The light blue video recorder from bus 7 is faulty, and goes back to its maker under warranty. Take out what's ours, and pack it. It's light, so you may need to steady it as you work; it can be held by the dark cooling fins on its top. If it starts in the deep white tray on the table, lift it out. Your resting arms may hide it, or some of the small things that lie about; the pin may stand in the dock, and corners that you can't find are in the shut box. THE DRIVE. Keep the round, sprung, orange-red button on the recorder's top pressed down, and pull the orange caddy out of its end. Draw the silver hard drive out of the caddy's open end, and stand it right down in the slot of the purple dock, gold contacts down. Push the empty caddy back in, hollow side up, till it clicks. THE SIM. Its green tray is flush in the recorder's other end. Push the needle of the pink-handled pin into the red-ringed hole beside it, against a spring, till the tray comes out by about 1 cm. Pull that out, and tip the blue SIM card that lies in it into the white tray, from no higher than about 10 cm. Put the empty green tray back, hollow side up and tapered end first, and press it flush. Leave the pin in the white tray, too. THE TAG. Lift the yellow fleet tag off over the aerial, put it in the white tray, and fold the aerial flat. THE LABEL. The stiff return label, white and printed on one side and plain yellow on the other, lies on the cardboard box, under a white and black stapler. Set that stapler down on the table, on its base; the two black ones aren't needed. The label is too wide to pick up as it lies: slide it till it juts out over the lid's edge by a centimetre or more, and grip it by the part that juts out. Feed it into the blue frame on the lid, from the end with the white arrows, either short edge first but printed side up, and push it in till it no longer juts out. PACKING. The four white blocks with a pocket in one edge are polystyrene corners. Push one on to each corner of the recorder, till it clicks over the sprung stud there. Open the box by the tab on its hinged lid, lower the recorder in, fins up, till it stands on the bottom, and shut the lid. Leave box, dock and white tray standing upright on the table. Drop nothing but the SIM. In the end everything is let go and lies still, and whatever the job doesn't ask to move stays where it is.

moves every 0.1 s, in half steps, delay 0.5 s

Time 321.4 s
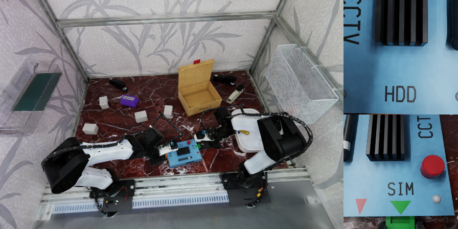C555 R531713344432571484477500597024 L487713332548587513524501403022

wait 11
R502502500500500498514
R502502500500500498513
R502498494498498502508
R499494488498494504500
R508492492498494506500
R518490497498496506500
R522490501496498506500
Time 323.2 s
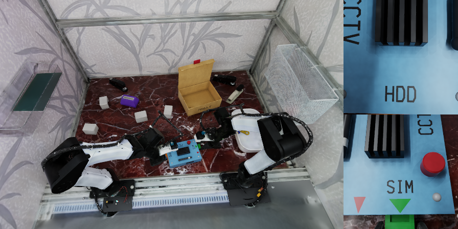C555 R532714345434574485477499597037 L487713332548587513525501403022

R522486507498500506500
R510484506498500508464
R502480506500498508464
R496480506500498508486
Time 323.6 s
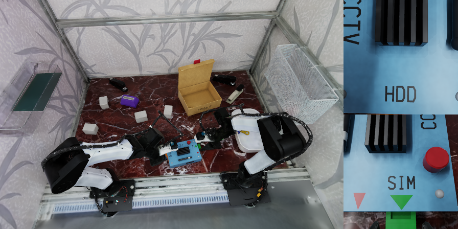C555 R533714345435574484476499597037 L487713332548587513525501403022

R494480506500498508500
R494480506500498508500
R494482506500498508500
R484484505500500508500
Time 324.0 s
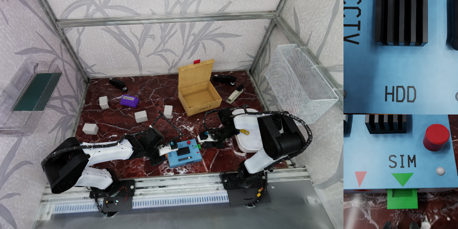C555 R537715345435574485478500597000 L487713332548587513525501403022

R476488501500502508500
R470490497498502506500
R466492494498502506500
R466492494500504506500
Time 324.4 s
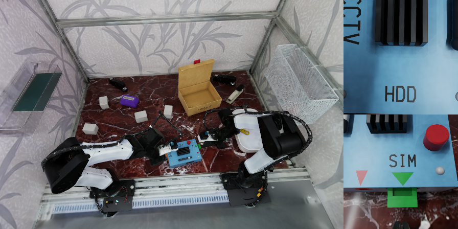C555 R537714346435574485477499597000 L487713332548587513525501403022

R468492496500504506500
R470492493500502506500
R473494489
R479494489
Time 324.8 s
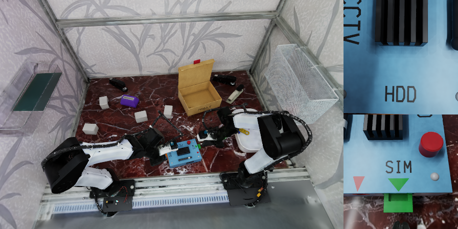C555 R534714346435574484477500597000 L487713332548587513525501403022

R484494491
R490494494
R492496496
R495496486502494504500
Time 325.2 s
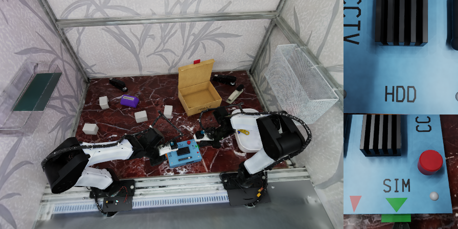C555 R531713345434573484477501597000 L487713332548587513525501403022

R497496478502490504500
R517492483500492504500
R537490488496494504500
R544482502498498504500
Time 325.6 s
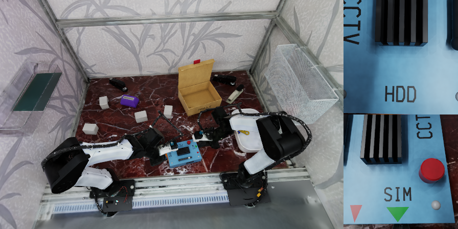C555 R530713345434573484478501597000 L487713332548587513525501403022

R541472516502502504500
R519472513504498506500
R506478504502498506500
R498486494500496504500
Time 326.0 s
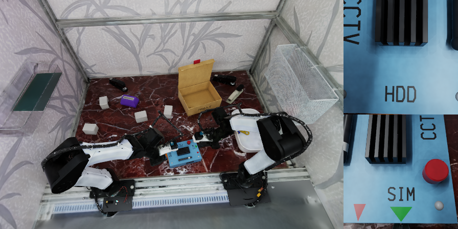C555 R532713344434573483475501597000 L487713332548587513525501403022

R496488496
R496488498
R496488500
R496488502
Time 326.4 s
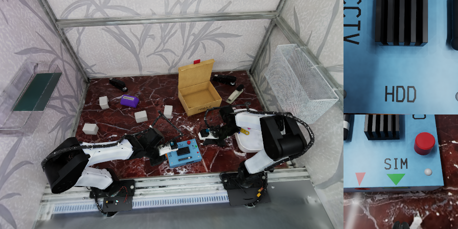C555 R537711347434573485478500597000 L487713332548587513525501403022

R496492502
R498496500
hold
hold
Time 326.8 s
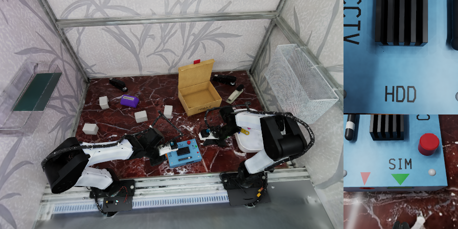C555 R537711346434573484477500597000 L487713332548587513525501403022

hold
R482476509496506498500
R463452520492512496500
R431432527498508498500
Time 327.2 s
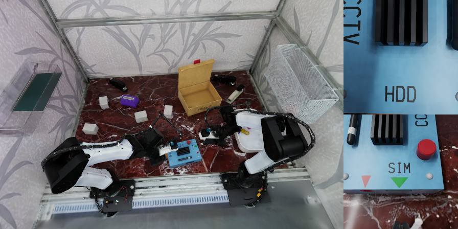C555 R537710346433572484476499597000 L487713332548587513525501403022

R411428524504504500500
R423462510
R446490507498508498500
R459510514500510498500
R459514520504508498500
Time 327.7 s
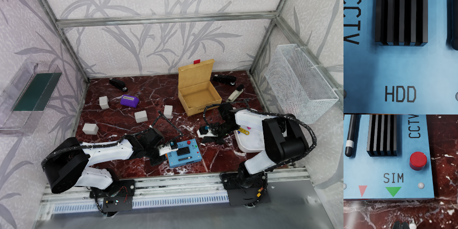C555 R531703349432572485477498597000 L487713332548587513525501403022

R471532515502506496500
R484550509500506494500
R496546510500506492500
R502538506502506492500
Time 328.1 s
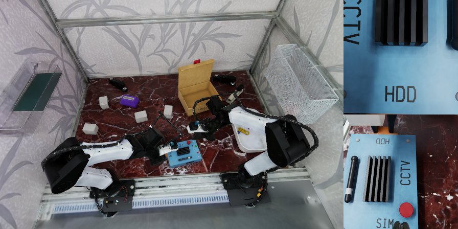C555 R520697347431570483475499597000 L487713332548587513525501403022

R502524510504504494500
R502520510504504494500
R502520508504504494500
R502520508504504494500
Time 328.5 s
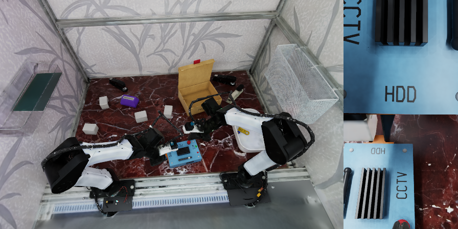C555 R517700347430569482475501597000 L487713332548587513525501403022

R504520506502504494500
R502514504
R502508504
hold
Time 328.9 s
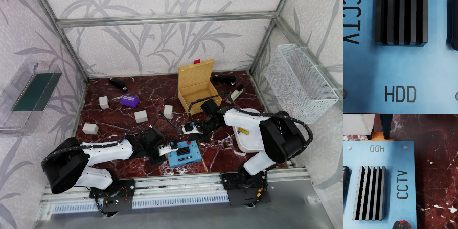C555 R516701348430570483476500597000 L487713332548587513525501403022

hold
hold
hold
R498506498
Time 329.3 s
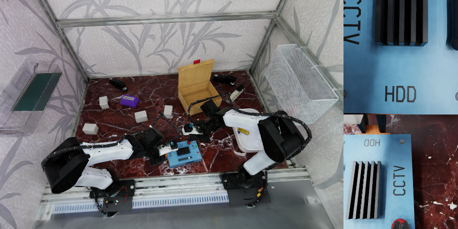C555 R517703348432571484477499597000 L487713332548587513525501403022

R498512500502498502500
R500516498
R500518498500498500500
R500512500
R502510500500500498500
R510516494498500494500
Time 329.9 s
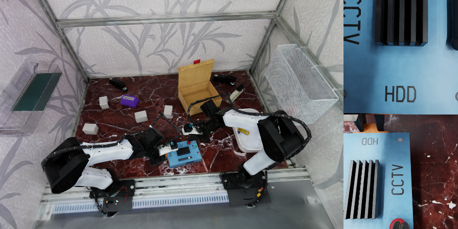C555 R517704349432572485477500597000 L487713332548587513525501403022

R516526491497500488500
R521534485493500486500
R527542481491502482500
R527542481491502482500
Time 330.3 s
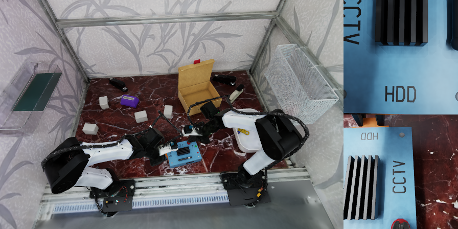C555 R517706348432572484477500597000 L487713332548587513525501403022

R527540481491502482500
R527540481491502482500
R527542481491502482500
R527542481491502482500
R527540481491502482500
R527540481491502482500
R527540481491502482500
R527542481491502482500 L492500498500502500490
R527542481491502482500 L484500497
R527540481491502482500 L476502493500506502490
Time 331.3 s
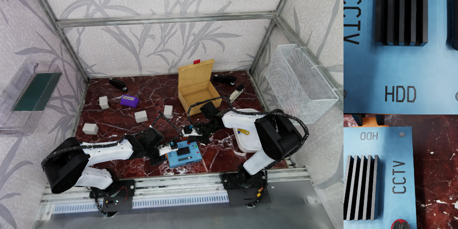C555 R517706348432572484477500597000 L487713332548587513525501403022

R527540481491502482500 L471504487498508502490
R527542481491502482500 L455506482498506504490
R527542481491502482500 L443506477496506504490
R529542481491502480500 L431506471496506504490
R529542481491502480500 L427506469496508506490
R531540481491502480500 L428508467496508506490
R531540481491502480500 L430508465494510506490
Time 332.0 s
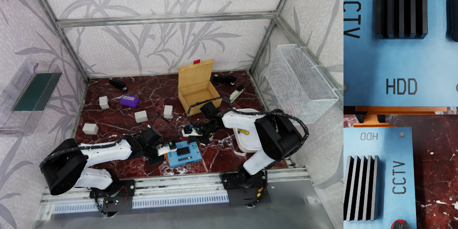C555 R517706348432571484477500597000 L485713331549586512523501403022

R531540481491502480500 L432508465494510504490
R531540481491502478500 L432506465496510504490
R531540481491502478500 L440506467494506502490
R531540481491502478500 L447506471494502500490
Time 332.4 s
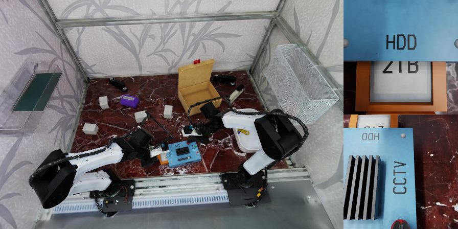C555 R516706348431570484477499597000 L475713329548587513523502403022

R531540481491502478500 L467506474492502500490
R531540481491502480500 L485508473492506498490
R531540481491502478500 L498508468490508498490
R531540481491502478500 L499510470488508497490
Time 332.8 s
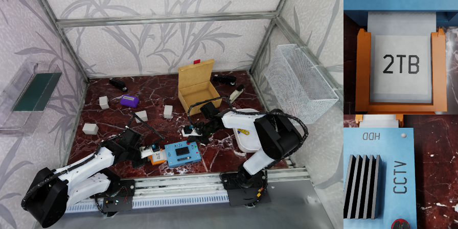C555 R516706348431570484477499597000 L464712329547587516524504403022

R531540481491502478500 L501508472490506498490
R531540481491502478500 L501506474490506498490
R531540481491502478500 L501504480492504498490
R531540481491502480500 L501504486494502498490
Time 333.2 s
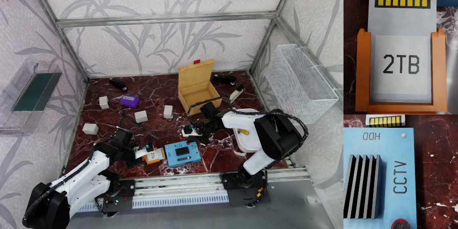C555 R516706348431570484477499597000 L460712329547586518526506404022

R531540481491502478500 L500502492
R531540481491502478500
R531540481491502478500
R531540481491502478500
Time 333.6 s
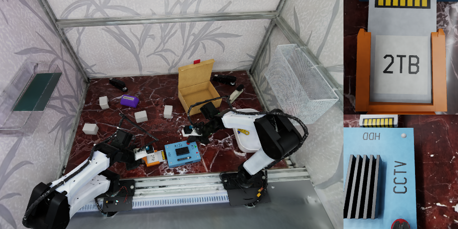C555 R516706348431570484477499597000 L460713327548587514523503403022

R531540481491502480500
R531540481491502478500
R531540481491502478500
R531540481491502478500
